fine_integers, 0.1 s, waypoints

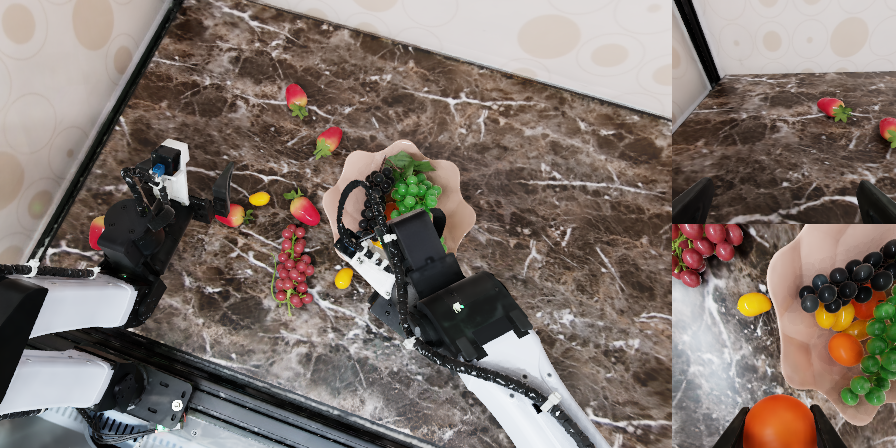R 270 -38 122, 19 20 -96, 94 -32 12, 40. L 363 317 106, 97 7 -23, 6 -100 -7, 94. Camera 156 14 748, 27 9 -96, 33 -94 0
26971,-3834,12234,-24751,-18018,-4196,3971,36268,31733,10638,-23979,-45,-18947,9380

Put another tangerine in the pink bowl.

32219,-2599,10711,-24284,-19431,-4381,3592,36273,31728,10660,-23969,-43,-18955,9380
